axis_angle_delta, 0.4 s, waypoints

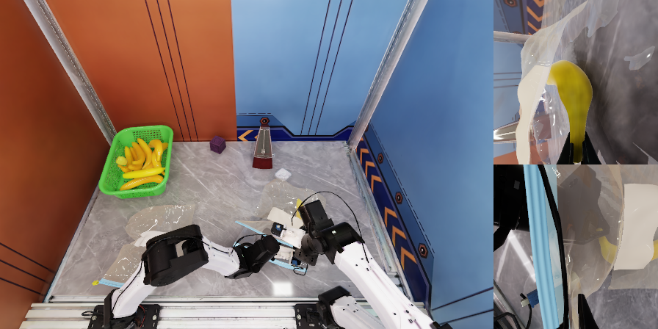R 177 -223 116, 29 19 -94, 89 -40 20, 7. L 265 -182 28, 72 -56 -41, -40 15 -91, 7. Camera -132 -63 880, 65 0 -76, 0 -100 0

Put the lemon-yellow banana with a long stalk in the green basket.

right position: 0.0 0.0 0.0; rotation: -0.21 -0.86 0.47 0.1; gripper: 0.0
left position: -13.6 7.0 1.5; rotation: 0.15 0.26 -0.95 8.5; gripper: 0.0
